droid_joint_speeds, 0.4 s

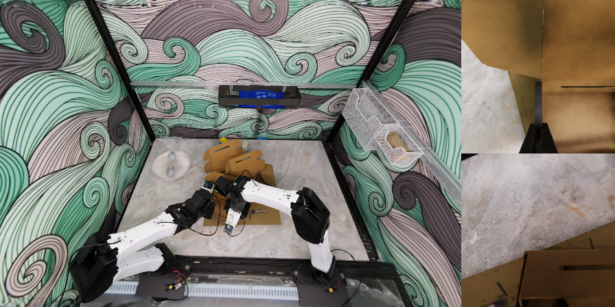R joints 58 116 91 -63 0 -104, 208 26 64, 2 3 -100, 31 95 3, 33. L joints -40 62 29 -18 -15 -18, 244 152 89, 64 -20 -74, -30 -95 0, 6. Camera -139 30 882, 65 4 -76, 5 -100 -1

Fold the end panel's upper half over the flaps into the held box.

[0.00, 0.00, 0.01, -0.01, 0.00, 0.00, 0.82, 0.00, 0.00, 0.00, 0.00, 0.00, 0.00, 0.98]
